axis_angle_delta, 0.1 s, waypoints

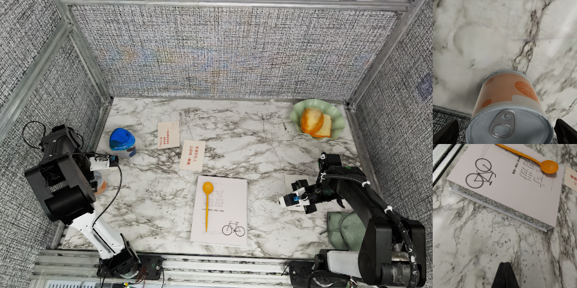R 200 -184 110, 0 74 -68, 92 26 29, 0. L 281 493 65, -1 0 -100, -93 -36 1, 92. Camera -132 24 933, 56 2 -83, 4 -100 0

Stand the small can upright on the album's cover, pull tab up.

right position: 0.0 -0.1 0.0; rotation: -0.38 -0.62 0.69 0.5
left position: -0.2 -0.1 -1.1; rotation: -0.94 0.02 0.33 0.2; gripper: 9.3
